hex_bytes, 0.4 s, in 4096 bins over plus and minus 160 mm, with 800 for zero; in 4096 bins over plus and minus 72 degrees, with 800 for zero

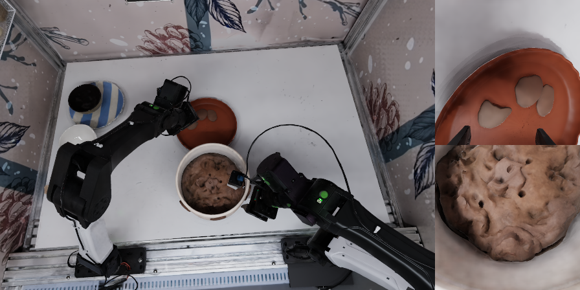R 77 705 127, -49 86 16, 33 1 94, 66. L -112 786 398, 24 88 40, 83 -40 39, 58. Camera 840, -1 93 36, 100 1 0

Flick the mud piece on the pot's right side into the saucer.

7EB7F67E88007FC7F97578528B16258008008005BC
